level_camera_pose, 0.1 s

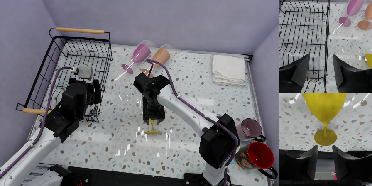R 57 762 234, 1 100 -2, 100 -1 1, 37. L -201 661 346, 5 45 89, 100 1 -5, 55. Camera 867, 0 90 44, 100 0 0
R514690309501600498600499501037 L450665336505545589600501495055

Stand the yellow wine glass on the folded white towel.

R514693309501600495600500501036 L449666336504545589600501495056
